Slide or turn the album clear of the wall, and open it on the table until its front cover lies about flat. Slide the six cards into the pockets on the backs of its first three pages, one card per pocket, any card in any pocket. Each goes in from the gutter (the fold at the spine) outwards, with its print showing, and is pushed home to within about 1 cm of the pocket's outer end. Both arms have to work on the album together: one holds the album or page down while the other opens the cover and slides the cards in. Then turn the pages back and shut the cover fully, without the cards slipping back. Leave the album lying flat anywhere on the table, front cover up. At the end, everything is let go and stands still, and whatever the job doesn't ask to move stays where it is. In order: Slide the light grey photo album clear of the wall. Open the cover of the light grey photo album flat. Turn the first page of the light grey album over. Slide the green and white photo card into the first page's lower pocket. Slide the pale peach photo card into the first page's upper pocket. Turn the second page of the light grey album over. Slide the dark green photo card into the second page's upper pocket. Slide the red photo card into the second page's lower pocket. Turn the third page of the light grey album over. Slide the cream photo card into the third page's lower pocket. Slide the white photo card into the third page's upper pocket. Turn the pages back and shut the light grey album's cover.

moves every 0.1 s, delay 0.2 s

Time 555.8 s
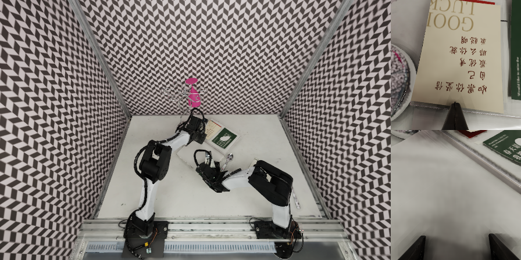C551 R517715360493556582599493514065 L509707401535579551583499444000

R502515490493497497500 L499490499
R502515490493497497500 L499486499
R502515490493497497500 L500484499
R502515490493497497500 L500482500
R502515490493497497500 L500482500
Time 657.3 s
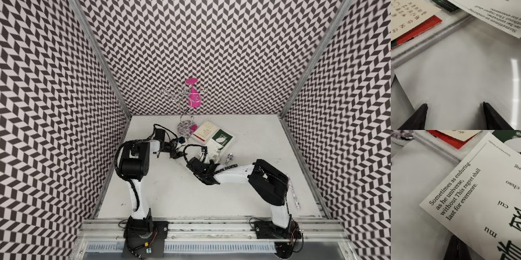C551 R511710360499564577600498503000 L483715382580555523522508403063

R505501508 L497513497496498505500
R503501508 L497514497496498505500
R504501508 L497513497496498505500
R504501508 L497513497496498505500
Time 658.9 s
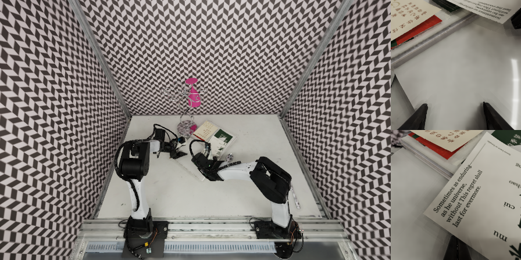C551 R515710366498563577600500503000 L483715382580555523522508403063

L497514497496498505500
L497514496496498505500
R499500499500507500500 L497513497496498505500
R497501498500514500500 L497514497496498505500
R496500499500521500500 L497514497496498505500
R498505499500526498500 L497514497496498505500
R506513497499528495500 L497513497496498505500
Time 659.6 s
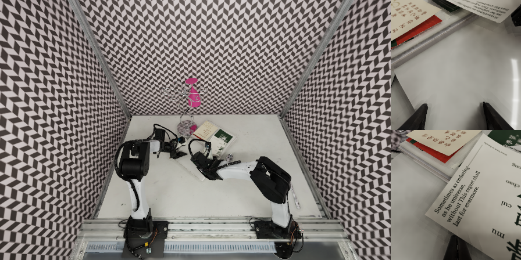C551 R514708367501563578600503497000 L483715382580555523522508403063

R513516496498530493500 L497514497496498505500
R519515497498526492500 L497514497496498505500
R521512497498521492500 L497514497496498505500
R523511498499513491500 L497514497496498505500
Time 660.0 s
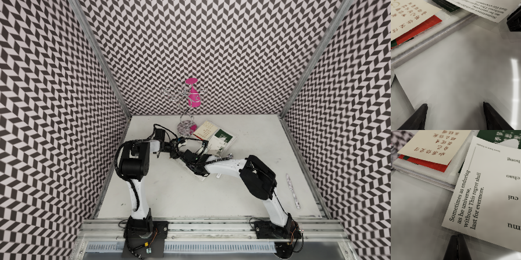C551 R510708369517564575596507473000 L483715382580555523522508403063

R521510502499508491500 L497514497496498505500
R518510505500505491500 L497514497496498505500
R516509508500504492500 L497514496496498505500
R514509508500503493500 L497514496496498505500
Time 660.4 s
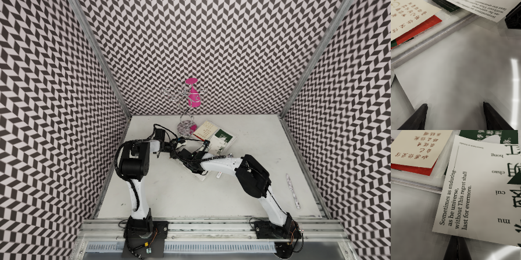C551 R513708369526564572592506462000 L483715382580555523522508403063

R512509508500502493500 L497514497496498505500
R510509508500501493500 L497514497496498505500
R510510508500500493500 L497513497496498505500
R508510505500500493500 L497514497496498505500
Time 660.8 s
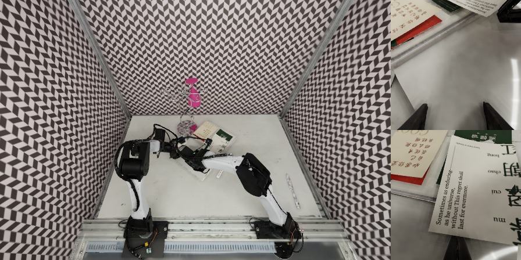C551 R516708371528564571591505459000 L483715382580555523522508403063

R507510503500500493500 L497514497496498505500
R506511500499500493500 L497514497496498505500
R506511499499500493500 L497514497496498505500
R506511499499501493500 L497514497496498505500
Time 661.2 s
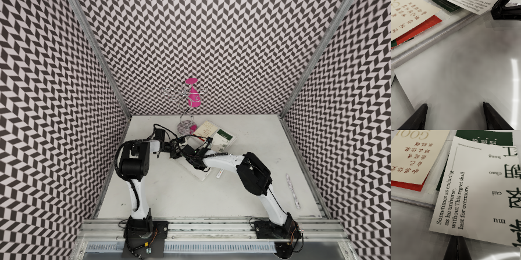C551 R516708373528564572591505459000 L483715382580555523522508403063

R506511499499501493500 L497513497496498505500
R506510499499501494500 L497514497496498505500
R504506500500501496500 L497514497496498505500
R502500500 L497514496496498505500
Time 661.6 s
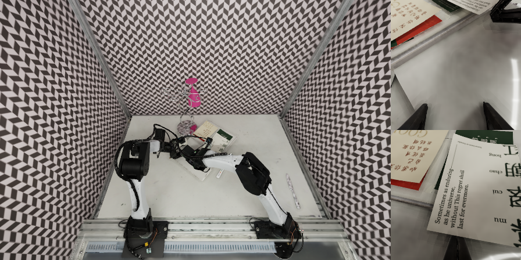C551 R517710373530564571591503459000 L483715382580555523522508403063

R501497501 L497513497496498505500
R500497501 L497514497496498505500
R499498500 L497514497496498505500
L497514497496498505500
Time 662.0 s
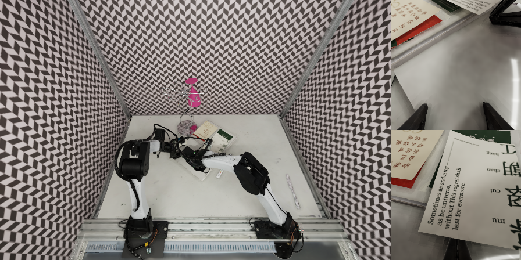C551 R518711373532563571591500459000 L483715382580555523522508403063

L497514496496498505500
L497514497496498505500
R501500502 L497514496496498505500
R503500505 L497514497496498505500
R503500505 L497514497496498505500
R505500507 L497514497496498505500
R505500507 L497514496496498505500
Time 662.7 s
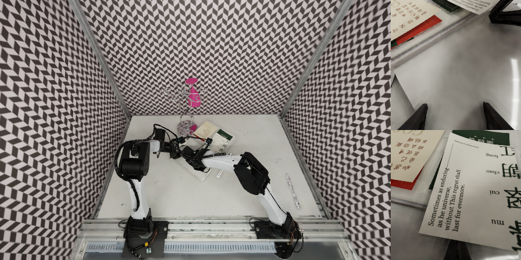C551 R518710374533562571591500458000 L483715382580555523522508403063

R504500506 L497514497496498505500
R504499506 L497514497496498505500
R504499506 L497514497496498505500
R503499504 L497514497496498505500
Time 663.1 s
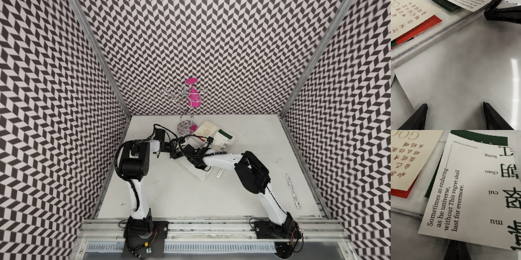C551 R520710375534562571591500458000 L483715382580555523522508403063

R502500503 L497514497496498505500
L497514497496498505500
L497514497496498505500
L497513497496499505500
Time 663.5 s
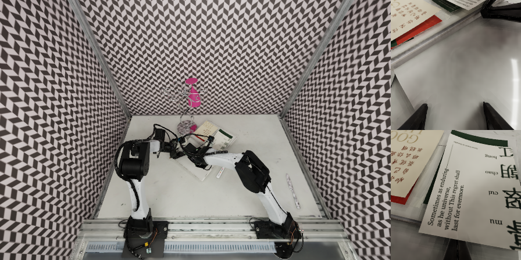C551 R521710377534562571591499458000 L483715382580555523522508403063

L497514497496498505500
L497513497496498505500
R499498499 L497513497496498505500
R498496499 L497514496497498505500
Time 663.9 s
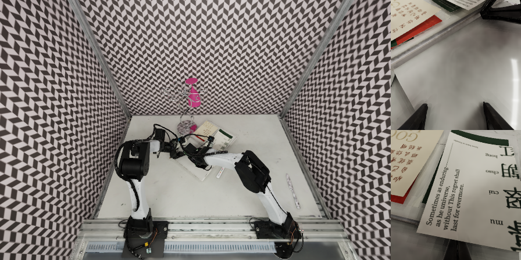C551 R521711377534562571591498458000 L483715382580555523522508403063

R498495499 L497514497497498505500
R498495500 L497513497496498505500
R499495500 L497514496496498506500
R499496500 L497514497496498506500
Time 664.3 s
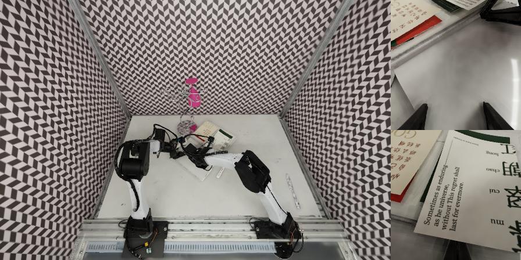C551 R521711377533562571591499458000 L483715382580555523522508403063

R500498500 L497513497496498506500
L497514497496498506500
L497514497496498505500
L497514497496498505500
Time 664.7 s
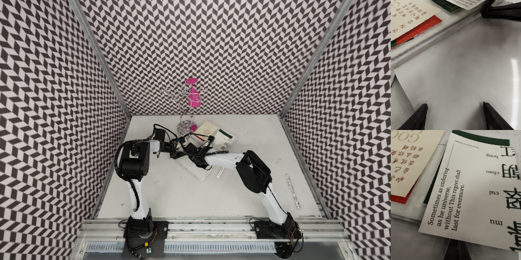C551 R521710377532563571591500459000 L483715382580555523522508403063

R497498494 L497514497496498506500
R494495489 L497514497496498506500
R496488489496500501500 L497514496496498505500
R497481491493500503500 L497514497496498505500
R501477498490499505500 L497514496496498506500
R505478504488498507500 L497514496496498506500
R509489506485498507500 L497514497496498506500
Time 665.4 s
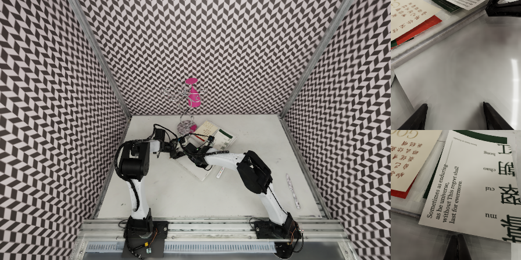C551 R520708375531566568591499459000 L483715382580555523522508403063

R511500507483499506500 L497513497496498505500
R506505503487498504500 L497514497496498506500
R500510498491498502500 L497514497496498506500
R498514495494497500500 L497514497496498506500
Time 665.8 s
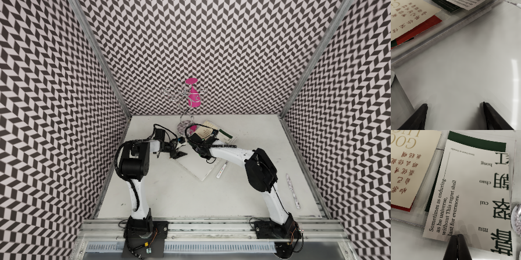C551 R524703378526575560591503458000 L483715382580555523522508403063

R496513496496498499500 L497514497496498506500
R498515496497498498500 L497514497496498506500
R499516497497499498500 L497514497496498506500
R499516497498499498500 L497514496496498506500
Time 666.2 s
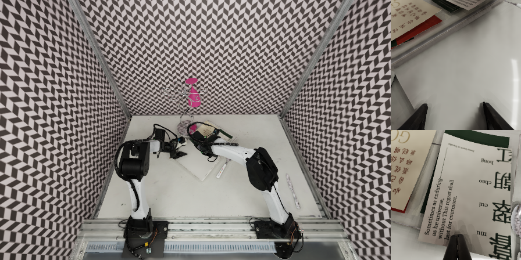C551 R524704378524579557591502459000 L483715382580555523522508403063

R498516498 L497514497496498506500
R498517499 L497514497496498506500
R497515499 L497514497496498506500
R498514499 L497514497496498506500
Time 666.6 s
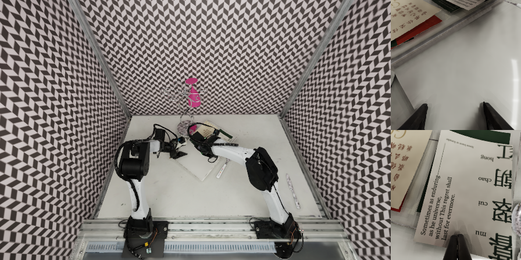C551 R525706378524579556591502459000 L483715382580555523522508403063

R498515498498499498500 L497514497496498506500
R499515498498499498500 L497514497496498505500
R499514498497499498500 L497514497496498506500
R499514497497499498500 L497514497496498506500
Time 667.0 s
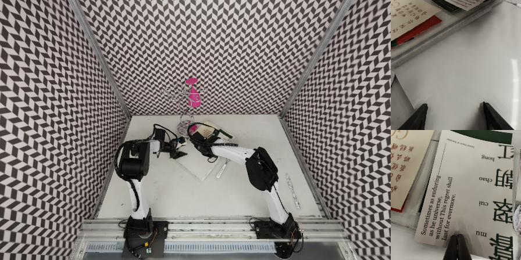C551 R524706378523579557591503459000 L483715382580555523522508403063

R499514497497500498500 L497514497496498506500
R499514497497500498500 L497514496496498506500
R499513497497500498500 L497514497496498505500
R499513497497500498500 L497514497496498506500
R500513497497500499500 L497514497496498506500
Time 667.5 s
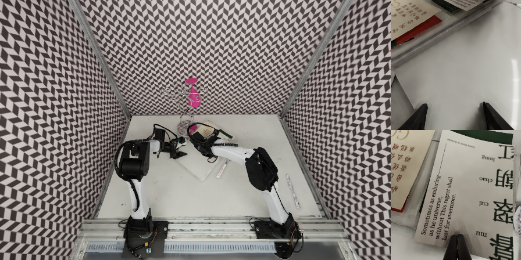C551 R524706378523578558591502460000 L483715382580555523522508403063

R501512496496500499500 L497513497496498505500
R501512496496500500500 L497513497496498506500
R501512496496500500500 L497514497496498506500
R501512496496500500500 L497514497496498506500
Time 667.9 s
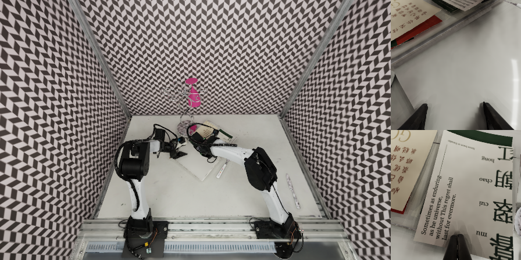C551 R524706379525577559591502459000 L483715382580555523522508403063

R501512496496500500500 L497514497496498506500
R501512496496500500500 L497514497496498506500
R501512496496500500500 L497514497496498505500
R501512495496500500500 L497514497496498505500
R502513497496500500500 L497514497496498506500
R504514499496500500500 L497513497496498506500
R506514502496500500500 L497514497496498506500
R506514503496499500500 L497514497496498506500
R508514504496499500500 L497514497496498506500
R510514505496500499500 L497514497496498506500
R511514504495500499500 L497514497496498506500
R512514504495500499500 L497514497496498505500
R513514504495500498500 L497514497496498506500
